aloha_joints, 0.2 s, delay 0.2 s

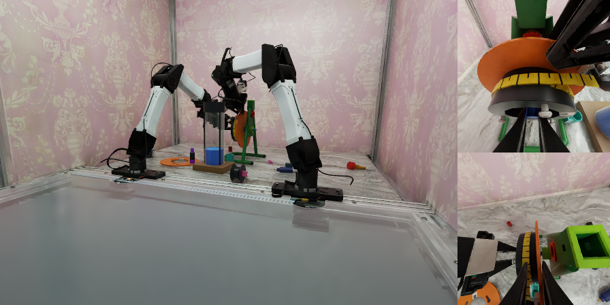R joints 54 115 113 -58 40 54, 368 23 228, 74 -8 -67, -15 -99 -5, 21. L joints -12 120 92 -42 68 69, 397 57 153, -7 -93 -36, -100 8 -1, 16. Camera -796 -343 273, 92 33 -19, 34 -94 0
[-0.212, 2.086, 1.602, -0.729, 1.182, 1.208, 0.17, 0.949, 2.010, 1.964, -1.010, 0.703, 0.938, 0.22]

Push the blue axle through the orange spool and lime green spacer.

[-0.212, 2.087, 1.603, -0.730, 1.183, 1.209, 0.00, 1.000, 1.983, 2.051, -1.252, 0.695, 0.986, 0.21]
